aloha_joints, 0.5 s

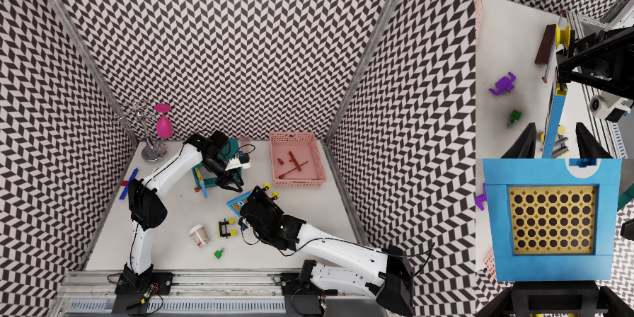R joints 60 61 45 -30 54 -92, 251 -145 209, 90 -5 -44, 37 65 67, 83. L joints -35 123 123 -80 51 48, 286 -54 223, -35 -71 -61, -91 12 39, 38. Camera -119 -55 878, 64 1 -77, 0 -100 -1
[-0.614, 2.141, 2.152, -1.402, 0.891, 0.835, 0.41, 1.045, 1.062, 0.780, -0.529, 0.937, -1.601, 0.88]

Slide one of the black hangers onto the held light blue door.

[-0.586, 1.641, 1.412, -0.629, 0.670, 0.384, 0.55, 0.919, 1.020, 0.850, -0.717, 0.780, -1.524, 0.44]
